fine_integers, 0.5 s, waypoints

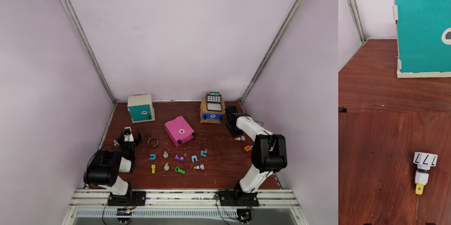R 373 -372 87, 22 -44 -87, -96 -23 -13, 46. L 356 329 111, 97 21 -13, 20 -98 -8, 96. Camera -112 59 873, 64 1 -77, 0 -100 -2
37306,-37233,8655,22028,-18084,6946,4593,35589,32879,11132,-22249,-1426,-19342,9600

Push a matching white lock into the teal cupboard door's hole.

35708,-39234,6655,20172,-18572,5464,4563,35589,32879,11132,-22248,-1426,-19342,9600
